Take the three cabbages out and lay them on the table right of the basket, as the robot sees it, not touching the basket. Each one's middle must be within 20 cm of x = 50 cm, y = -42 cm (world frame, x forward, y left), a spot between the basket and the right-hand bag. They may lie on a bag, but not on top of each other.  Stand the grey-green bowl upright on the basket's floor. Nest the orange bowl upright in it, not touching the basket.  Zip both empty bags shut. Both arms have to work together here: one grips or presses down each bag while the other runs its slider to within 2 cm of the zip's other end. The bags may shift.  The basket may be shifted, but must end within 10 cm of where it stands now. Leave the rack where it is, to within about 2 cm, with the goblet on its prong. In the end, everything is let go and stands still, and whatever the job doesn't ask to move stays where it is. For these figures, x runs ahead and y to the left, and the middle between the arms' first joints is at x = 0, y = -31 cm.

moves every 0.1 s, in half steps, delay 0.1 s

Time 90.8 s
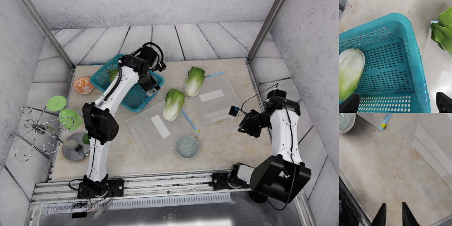C562 R578689329470594515544500590023 L471686389501593537561529426095

L449486559514524509500
L447498561514524509500
L449514561511528511500
L442524567509532513500
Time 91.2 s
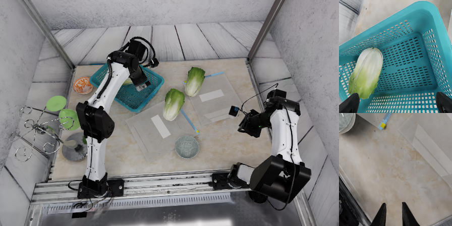C562 R578689329470594515544500590023 L460683396500591542551536422095

L453528558507526510500
L451542557505528512500
L453548558507530512500
L449552557507534512500
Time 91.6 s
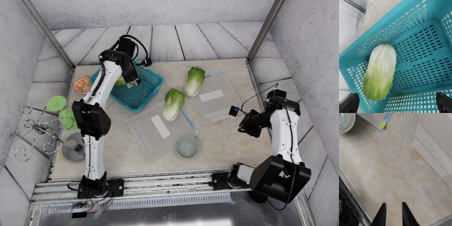C562 R578689329470594515544500590023 L451684402499589545538542418095

L455554550505528510500
L464556544504526508500
L476556539504524506500
L484556533504522504500
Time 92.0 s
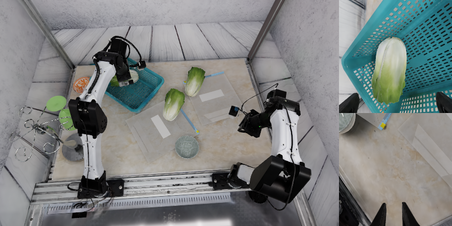C562 R578689329470594515544500590023 L442689407499588547525545415095

L484554531502518502500
L484548529504516502500
L486540529504512500500
L489540525502510500500
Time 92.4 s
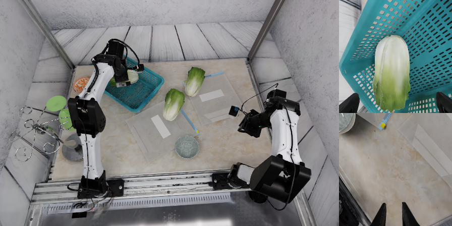C562 R578689329470594515544500590023 L439694409500588547517547413095

L491536524502510500500
L489540523502510500500
L489544521500508500500
L491542518500506498500
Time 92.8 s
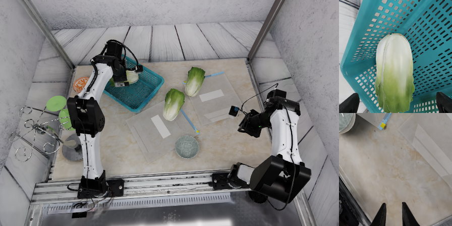C562 R578689329470594515544500590023 L438695410501587549512548413095

L495538516
L497534514
L499526514
L499524514
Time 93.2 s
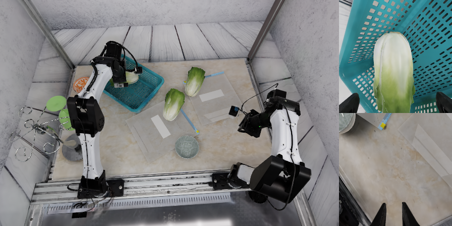C562 R578689329470594515544500590023 L437697411501587549510548413095

L499526512
L497524510
L500520506
L500512504
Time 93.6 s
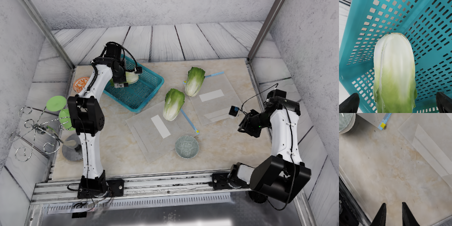C562 R578689329470594515544500590023 L437699412503587549511548413095

L502502502
hold
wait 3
L501520520500496504500
L502540538498494508500
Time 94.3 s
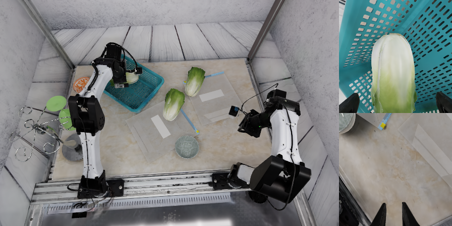C562 R578689329470594515544500590023 L437700413503587548511548413095

L502538536498494508500
L499542526498494506500
L495534514498494506500
L497522522502494504500
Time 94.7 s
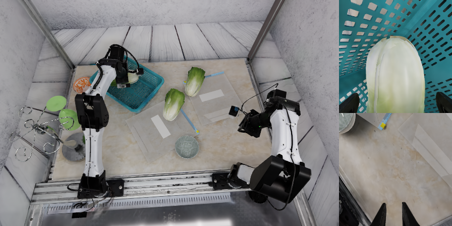C562 R578689329470594515544500590023 L437709418501588547511546412095

L499512520504494504500
L499510520504494502500
L499506518504496502500
L499506520504496502500
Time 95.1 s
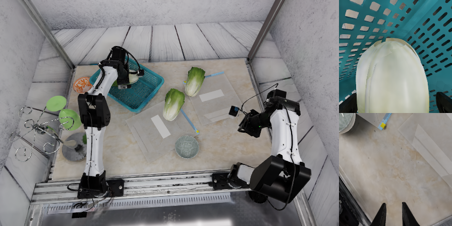C562 R578689329470594515544500590023 L437713420500589546511546412095

L501508518
L499508514
L499508514
L499506514
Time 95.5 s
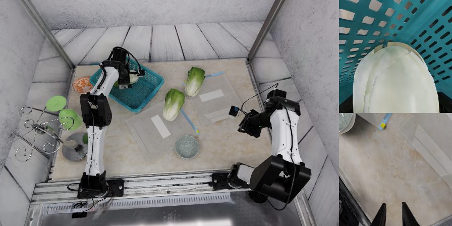C562 R578689329470594515544500590023 L437717422500589546511546412095

L497502514
L497498510
L498494506
L498492506
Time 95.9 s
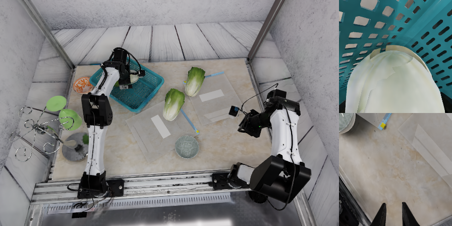C562 R578689329470594515544500590023 L437718423500589546511546412095

L498490506
L498490506
L498492506
L498494504
hold
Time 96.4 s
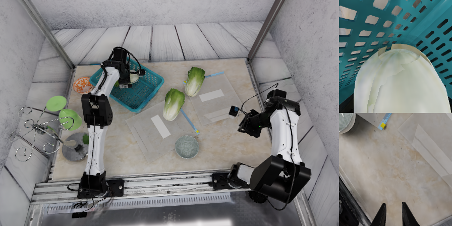C562 R578689329470594515544500590023 L437717424500588547511547413095

hold
L502504498
L502504496
L500504496
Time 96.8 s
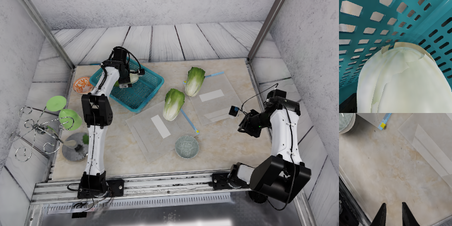C562 R578689329470594515544500590023 L436717424499588548512548413095

hold
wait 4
L502502498500500500460
L502498500500500500460
L500494502502500500474
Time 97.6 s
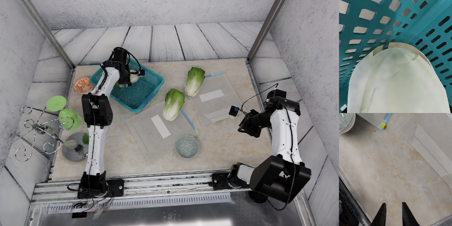C562 R578689329470594515544500590023 L436718424498588547512547412073

L500494502502500500482
L500492502502500500482
L500492502502500500482
L500494502
L500494502
L500494502
L500494502
L500494502
L500494502
L500494502
L500494502
L500494502
L500494502
L500494502
L500494502
L500494502
L500494502
L500496502
L500496502
L500496500
L500496500
L500496500
L500496500
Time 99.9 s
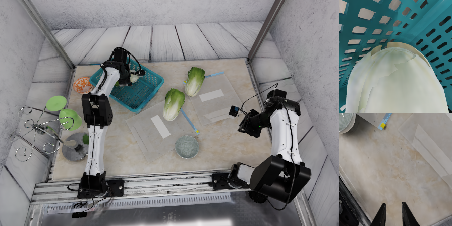C562 R578689329470594515544500590023 L436718424498588547512547413069

L500496500
L500496500
L500496500
L500496500
hold
L517452491508504498490
L531410482514508497490
L543368476522512497490
L559336485530516496490
L565334488532518496490
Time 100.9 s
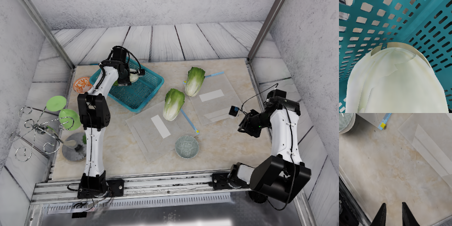C562 R578689329470594515544500590023 L439707419500586550510550414069

L561350485528518496490
L557372477522518495490
L556384473520518497490
L570394464520520497490
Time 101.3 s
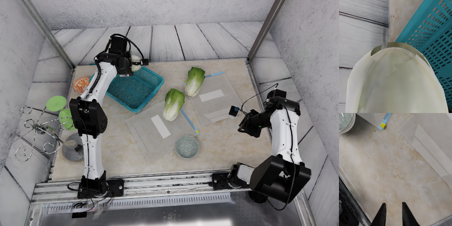C562 R578689329470594515544500590023 L447681417505576565506564424069

L586398457522520497490
L595428455516522497490
L596454463510520499490
L588476471506518500490
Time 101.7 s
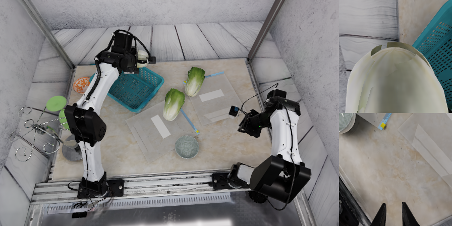C562 R578689329470594515544500590023 L461666410514570570499571430069

L557494483502510500490
L555504481502510500490
L559512477500508500490
L574516470502510500490
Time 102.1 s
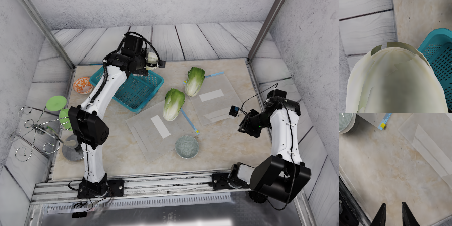C562 R578689329470594515544500590023 L472666405519570569493571430069

L561504479504508498490
L565500480506508498490
L565496482506508496490
L573502478506508496490
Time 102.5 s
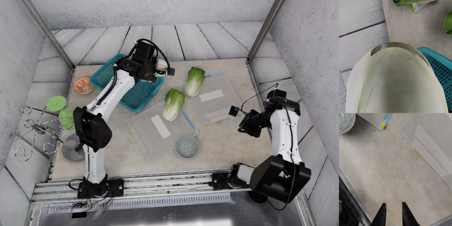C562 R578689329470594515544500590023 L483670399522571566488570429069

L557502485506506496490
L565504482506506496490
L567504480506508496490
L577508476506508496490
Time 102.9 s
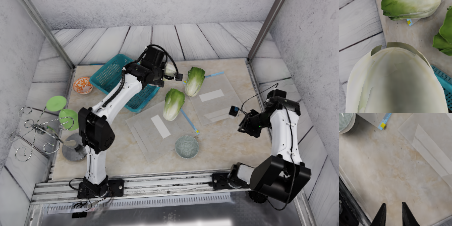C562 R578689329470594515544500590023 L492672395525571566484570430069

L561506483504506496490
L565510484504506496490
L567518484502506496490
L577528480502508498490
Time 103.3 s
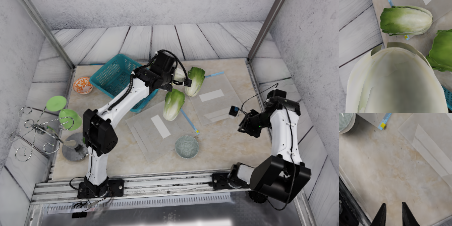C562 R578689329470594515544500590023 L503672390530570565481571432069

L563532487
L571542486498508500490
L575552488498508502490
L585560485498508502490
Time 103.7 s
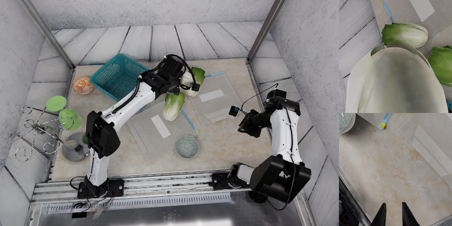C562 R578689329470594515544500590023 L512672384534569564478572434069

L571548492
L575538488500506500490
L579530490502506498490
L587532487502508498490
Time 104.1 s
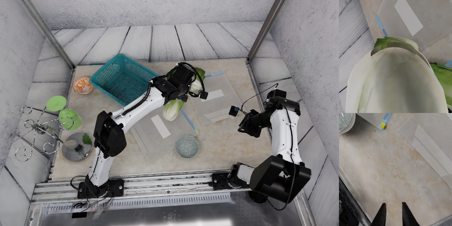C562 R578689329470594515544500590023 L523678379536570562474571435069

L569538492
L571548486498508502490
L573552484498508502490
L583554480498508502490
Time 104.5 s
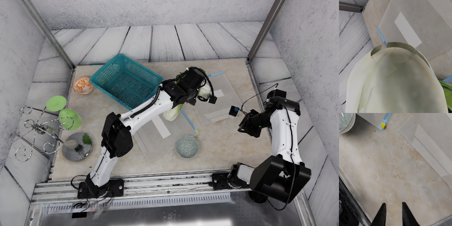C562 R578689329470594515544500590023 L533680376540569560471572437069

L567552484498506502490
L563566481496508504490
L557578483496508506490
L565588486496510506490
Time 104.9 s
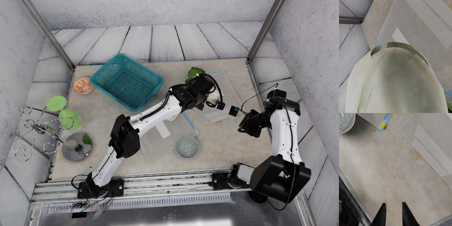C562 R578689329470594515544500590023 L542684371543570558467571438069

L552578493498506506490
L546584493496506508490
L540590494496506508490
L536596498493506510490
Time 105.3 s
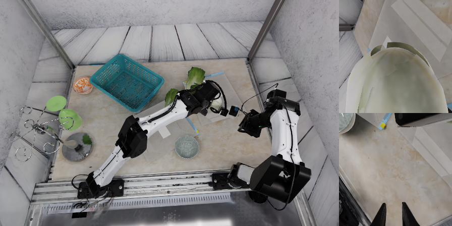C562 R578689329470594515544500590023 L548694369542572555463569438069

L528590498493504510490
L522588499493504510490
L514582497495504510490
L512574497496504508490
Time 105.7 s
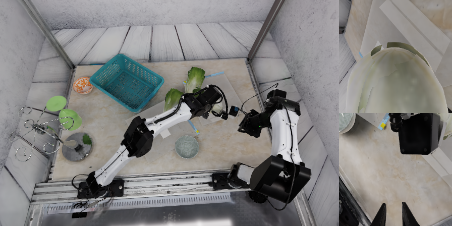C562 R578689329470594515544500590023 L551703369540575552460566436069

L512572499496506508490
L512574499496506508490
L510578499496506508490
L510574499496504508490
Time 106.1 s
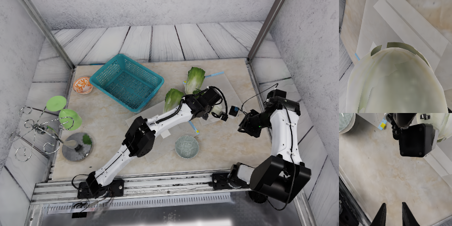C562 R578689329470594515544500590023 L551707369539576552458565436069

L510570499496504508490
L508570496496504508490
L508570496496506508490
L508560498498506506490
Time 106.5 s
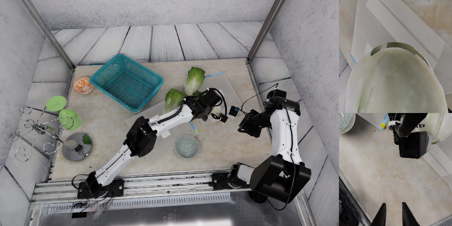C562 R578689329470594515544500590023 L551710369538577551457564436068

L508556496498504506490
L508558496496504506490
L506556496496504506490
L506556496496504506490
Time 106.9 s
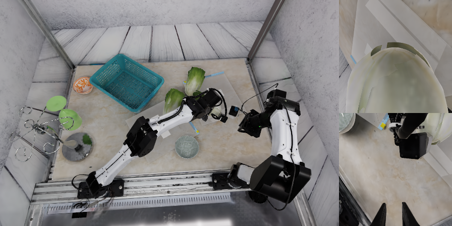C562 R578689329470594515544500590023 L551711369539577551457564436068

L506556496496504506490
L504550494496504506490
L504532494496502504490
L506506496
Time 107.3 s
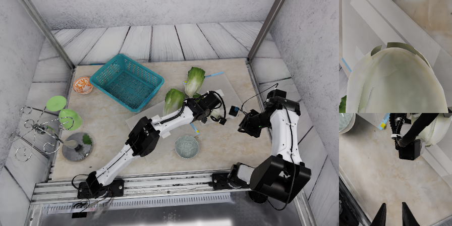C562 R578689329470594515544500590023 L551717369537578550455562436068

L504500496
L502498496
hold
hold
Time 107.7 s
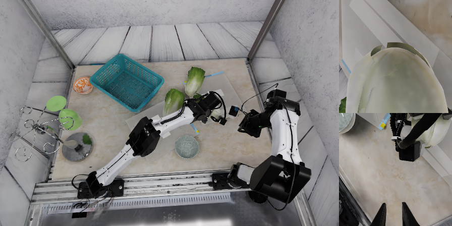C562 R578689329470594515544500590023 L552718369537578550455562436068

L500500498500500500529
L500500498500500500529
L498500500500500500521
hold
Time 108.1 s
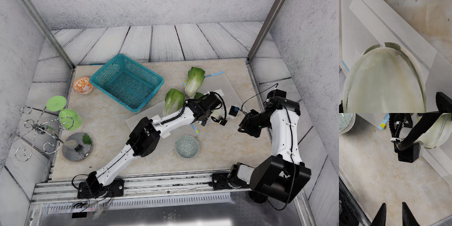C562 R578689329470594515544500590023 L552718368538579549454562436095

hold
hold
L475466481498498500500
L454434459494494500500
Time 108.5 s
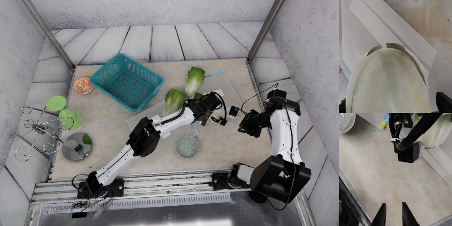C562 R578689329470594515544500590023 L552718368538579549454562436095

L435400436492492500500
L430374424492490498500
L442378423494490494500
L448398425494488492500
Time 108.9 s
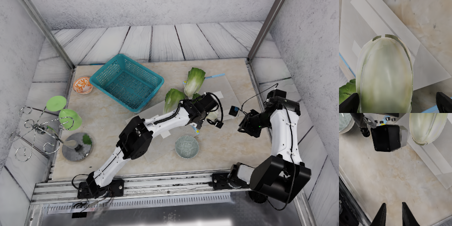C562 R578689329470594515544500590023 L543709359535582546455558432096

L448426429492488496500
L444454425486482499500
L444464423482480499500
L444464419482476497500
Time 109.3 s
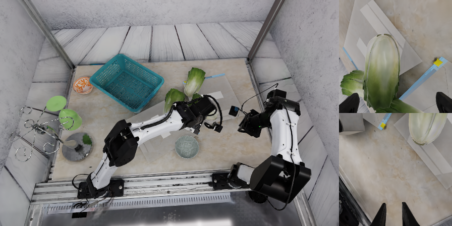C562 R578689329470594515544500590023 L538699347535583543459555428096

L447468415482476497500
L449472413482474497500
L451478413482474497500
L449486413482474497500
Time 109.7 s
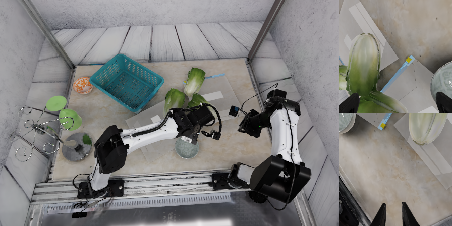C562 R578689329470594515544500590023 L532697333532587538466548419096

L447488415482474497500
L447488415482474497500
L448490417480472495500
L450494419478470495500
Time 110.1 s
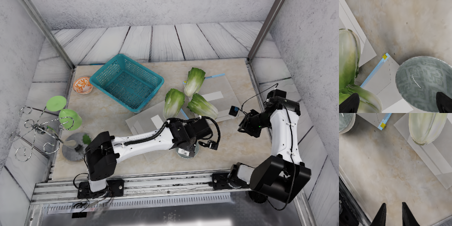C562 R578689329470594515544500590023 L526698319529590532474540412096

L452498425478472497500
L461496446484478497500
L464502456490484497500
L464506466494488498500
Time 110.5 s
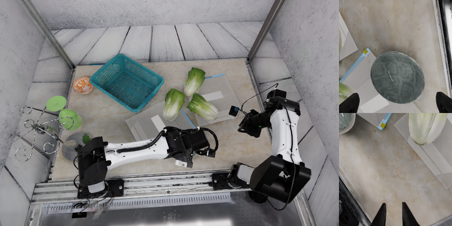C562 R578689329470594515544500590023 L522699309527592527483532407096

L468508470498492498500
L477502477500494496500
L485496481500494494500
L487492487502496492500
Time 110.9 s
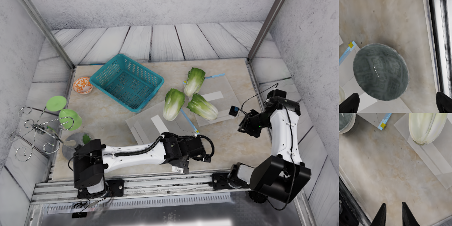C562 R578689329470594515544500590023 L517704303525594525485529405096

L487492489502496492500
L487490489502496494500
L487490489504496494500
L488490491504496494500
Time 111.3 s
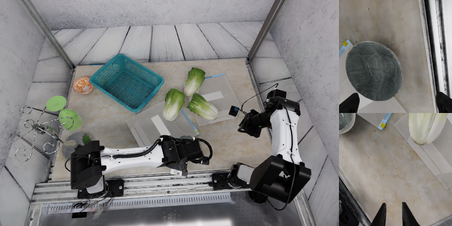C562 R578689329470594515544500590023 L516705301525594525486529405096

L488488495504496496500
L492484500504496496500
L492484504504496496500
L492484504504498496500
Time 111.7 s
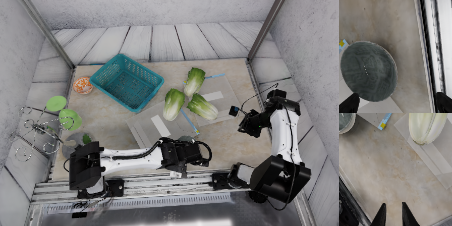C562 R578689329470594515544500590023 L516706300526594524487528405096

L492484504504498496500
L492484504
L492486504
L494490504
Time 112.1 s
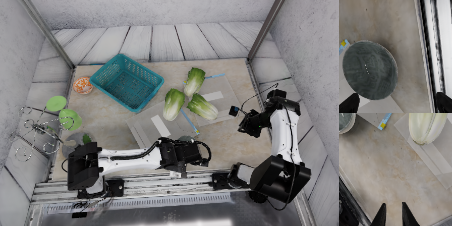C562 R578689329470594515544500590023 L516704300527593525487529405096

L494498502
L496502502
L496504500
hold
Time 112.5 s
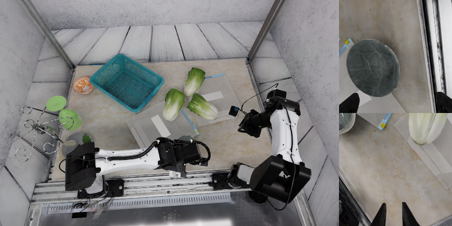C562 R578689329470594515544500590023 L515703300527593526488530405096

hold
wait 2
L510522505500500500460
L518538509500500500460
L523550511500500500460
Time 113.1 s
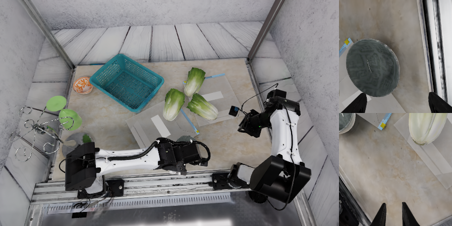C562 R578689329470594515544500590023 L515704300528592526488531406067

L521550511498500502479
L519552511498500502489
L515546511
L515544511
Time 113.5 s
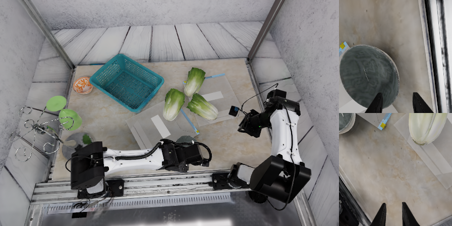C562 R578689329470594515544500590023 L518709301528592527488531406036

L511542511
L511540511
L509540513
L507540512
